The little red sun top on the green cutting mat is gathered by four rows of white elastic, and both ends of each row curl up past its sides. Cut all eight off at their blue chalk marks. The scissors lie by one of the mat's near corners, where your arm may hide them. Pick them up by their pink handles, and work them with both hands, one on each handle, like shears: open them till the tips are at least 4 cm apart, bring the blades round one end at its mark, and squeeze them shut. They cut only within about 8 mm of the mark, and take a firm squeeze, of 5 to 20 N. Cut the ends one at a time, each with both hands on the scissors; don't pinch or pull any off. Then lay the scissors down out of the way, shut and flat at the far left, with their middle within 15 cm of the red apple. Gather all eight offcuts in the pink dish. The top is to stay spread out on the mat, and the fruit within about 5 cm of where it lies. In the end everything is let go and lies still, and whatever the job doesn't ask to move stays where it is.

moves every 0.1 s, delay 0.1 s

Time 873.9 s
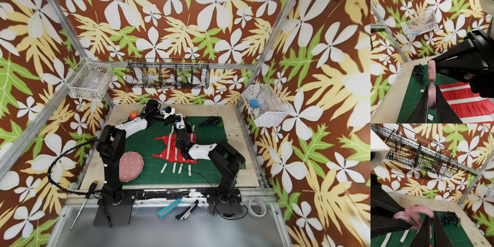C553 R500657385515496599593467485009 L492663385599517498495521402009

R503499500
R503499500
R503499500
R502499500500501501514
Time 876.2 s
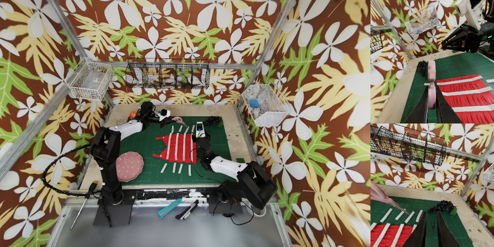C553 R525663372502506600598482499020 L482664384598518509503531405009

R522531497490486505500 L472505507519491503492
R521531497490485506500 L470507508519490504492
R520532496490483506500 L469508509520489504492
R519531496491484506500 L471507509519490504492
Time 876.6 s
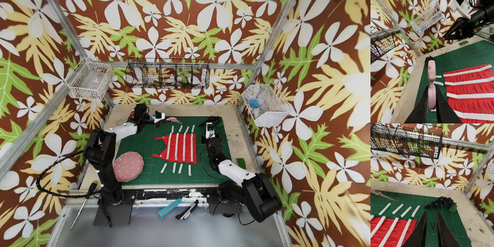C553 R536668373495511599599488506020 L475666386596519519509543410009

R518530495491483507500 L470507510519490505492
R517529494491481507500 L470507510520490506492
R515527494492482507500 L472507509518490505492
R502524493493485505500 L467510510520489507492
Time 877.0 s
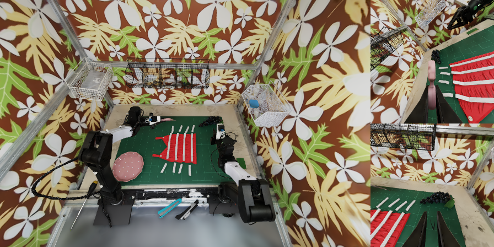C553 R550673374487516598599495514020 L466670388593520531515556419009

R487519493494486504500 L463512512522488508492
R483513493496489502500 L459515513524486510492
R490512494497494501500 L458515514525485511492
R493512495497496501500 L459515515525485513492
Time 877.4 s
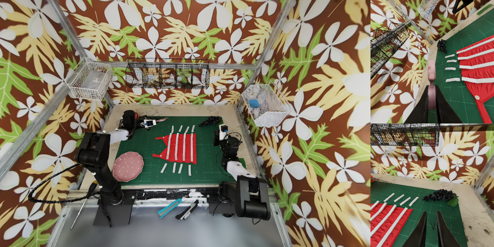C553 R550675373477518596597499524020 L454675391587520545519570431009

R495512496497498500500 L459515515525486513492
R497510497497499500500 L459518516524485514492
R499507498 L459523516522485515492
R499505499 L460531516520485516492
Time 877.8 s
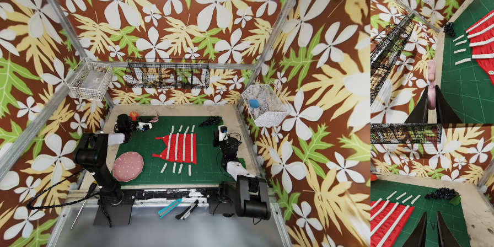C553 R549677372475520595597500526020 L442678395578518560519585451009

R499504499 L460536515518484517492
R500502500 L461540514516485516492
L464537512514487514492
L470530510512489512492
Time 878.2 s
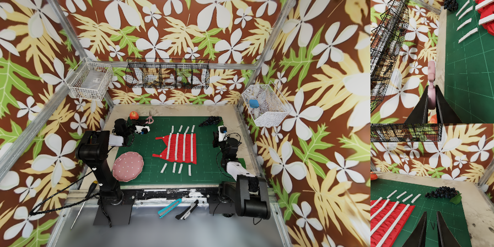C553 R548678372475521594597500526020 L431688399566518573512594467009

L477527507509493508492
L484524504506495506492
L487525503504497504492
L489523502503498503492
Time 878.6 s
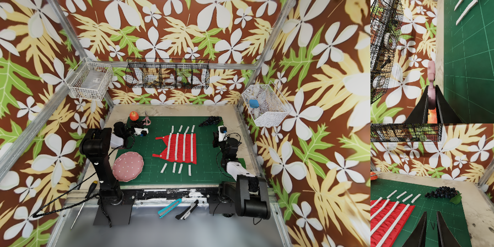C553 R548678372475521594597500526020 L425695401561517578507596474009

L490520502502498502492
L492515501
L494512501
L494512502
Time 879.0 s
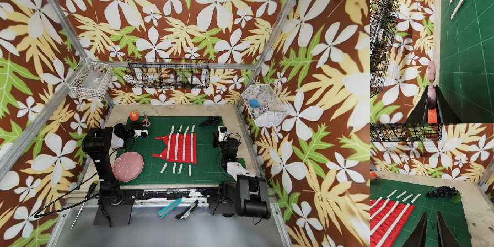C553 R548678372475521594597500526020 L423699402559517579506596474009

L494515502
L494517501
L496515500
L497511499
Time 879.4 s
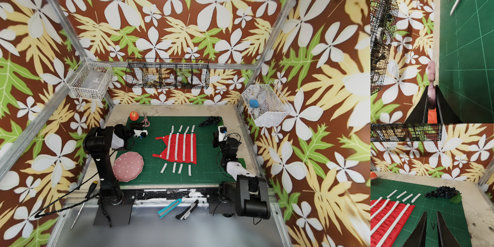C553 R548679372475521594597500526020 L421701402558517579506597475009

L498508499
L498507499
L498508499
L498508499
